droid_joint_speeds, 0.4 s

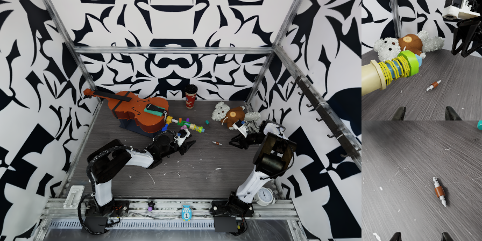R joints -30 108 75 -70 -48 -80, 325 -344 110, 25 72 -65, 74 -57 -34, 34. L joints -49 109 48 56 10 2, 310 -108 156, 50 -86 -12, -87 -50 -1, 35. Camera -137 -39 897, 61 -1 -79, 0 -100 1

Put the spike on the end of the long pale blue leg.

[0.01, 0.29, -0.04, 0.27, -0.20, -0.66, 0.62, 0.00, 0.00, 0.00, 0.00, 0.00, 0.00, 0.60]
